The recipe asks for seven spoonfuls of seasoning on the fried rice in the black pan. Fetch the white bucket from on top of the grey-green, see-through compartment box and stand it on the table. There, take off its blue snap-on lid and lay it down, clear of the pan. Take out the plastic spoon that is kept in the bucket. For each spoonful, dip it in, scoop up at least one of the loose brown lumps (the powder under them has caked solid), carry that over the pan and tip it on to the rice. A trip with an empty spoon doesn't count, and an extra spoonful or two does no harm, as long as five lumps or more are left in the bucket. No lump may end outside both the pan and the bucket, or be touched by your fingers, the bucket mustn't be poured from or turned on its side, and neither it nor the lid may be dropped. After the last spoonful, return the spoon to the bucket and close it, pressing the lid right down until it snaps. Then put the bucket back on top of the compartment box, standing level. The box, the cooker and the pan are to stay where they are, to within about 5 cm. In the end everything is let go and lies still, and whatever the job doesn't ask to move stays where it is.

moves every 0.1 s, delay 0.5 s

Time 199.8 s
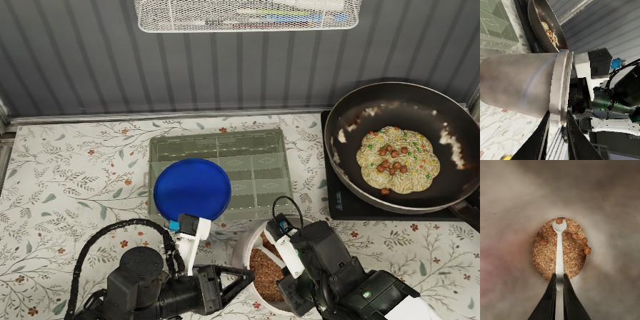C556 R517698329465580550580497561010 L501683321589528536541416464023

R506471495508501510491 L499499502
R506471494508501510491 L499500502
R506470493509501511491 L499500502
R507470493510502512491 L499499502
R507470492510503513491 L499499502
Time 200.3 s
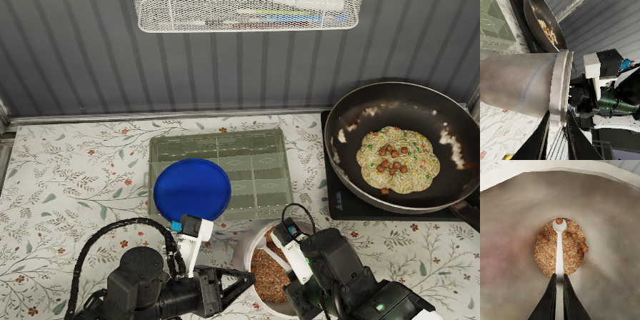C556 R520694326463576553580497560010 L502683320590528534541417461023

R509468487510504513491 L499500502
R511467483510506513491 L499500502
R513466478510508512491 L499499502
R515468475509509511491 L499499502
R512478484505508508491 L499499502
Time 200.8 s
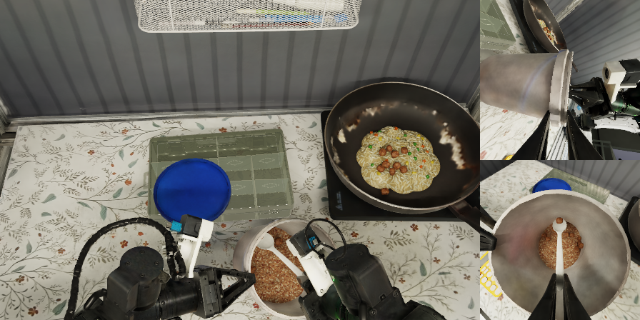C556 R524687321457568560580499560010 L502683320590528534541417461023

R510489494502507505491 L499500502
R507498501499505503491 L499499502
R504499501499504502491 L499499502
R503498501500503502491 L499500502
R502497502500503502491 L499500502
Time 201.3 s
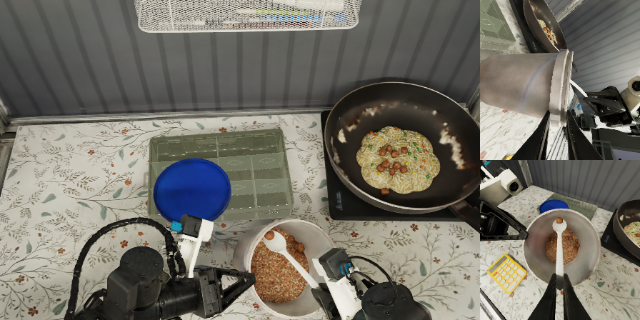C556 R527676312452554569582502557010 L502683320590528534541417461023

R502496501500502502491 L499499502
R501496501 L499499502
R501496501 L499500502
R500496501 L499500502
R500496500 L499500502
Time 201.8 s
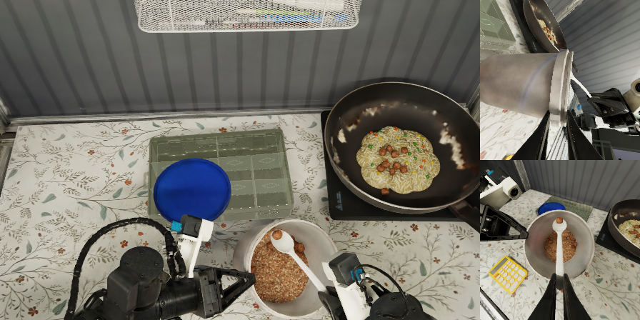C556 R529677312454555570584503554010 L502683320590528534541417461023

R499496500 L499499502
R499496500 L499499502
R503495496503500501491 L499499502
R506493491504499502491 L499499502
R510492484506499502491 L499499502
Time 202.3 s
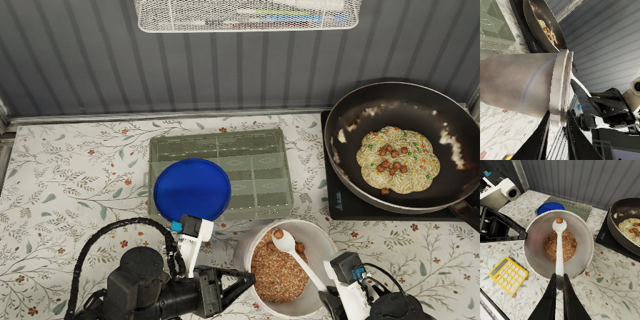C556 R529677312454555570585504553010 L502683320590528534541417461023

R512496479506498500491 L499500502
R516502484505500499491 L499499502
R520503492505502498491 L499499502
R520507509503505497491 L499499502
R518509523501506496491 L499499502
R514512532500506496491 L499500502
R509510535501504498491 L499499502
